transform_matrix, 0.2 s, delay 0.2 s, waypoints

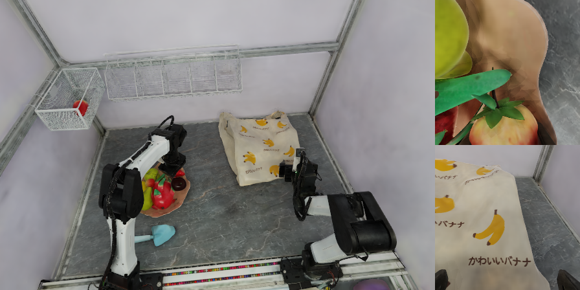R 374 -348 97, 90 -25 -34, -22 -97 13, 96. L 399 167 72, 9 9 -99, 82 -58 2, 43. Camera -121 3 873, 63 -3 -78, -9 -100 -3
right matrix: 0.365 -0.220 0.904 0.374 0.039 -0.967 -0.251 -0.348 0.930 0.127 -0.345 0.097; gripper: 0.096
left matrix: 0.571 0.816 0.087 0.399 0.812 -0.577 0.091 0.167 0.124 0.019 -0.992 0.072; gripper: 0.043

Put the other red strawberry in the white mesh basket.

right matrix: 0.364 -0.221 0.905 0.375 0.039 -0.967 -0.251 -0.348 0.931 0.127 -0.344 0.097
left matrix: 0.578 0.812 0.079 0.407 0.808 -0.583 0.086 0.140 0.116 0.014 -0.993 0.114; gripper: 0.037
